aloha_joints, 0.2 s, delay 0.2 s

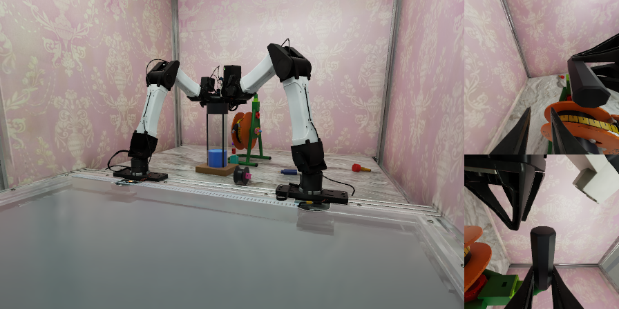R joints 56 105 78 29 64 -92, 396 14 321, 99 -13 2, -2 1 100, 23. L joints -9 113 88 14 73 23, 461 68 281, 13 -99 -7, -97 -11 -21, 29. Camera -796 -343 273, 92 33 -19, 34 -94 0
[-0.151, 1.977, 1.537, 0.248, 1.279, 0.406, 0.31, 0.979, 1.835, 1.360, 0.514, 1.112, -1.603, 0.25]

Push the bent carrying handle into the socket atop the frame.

[-0.151, 1.977, 1.537, 0.248, 1.279, 0.406, 0.31, 0.982, 1.853, 1.366, 0.467, 1.105, -1.652, 0.00]
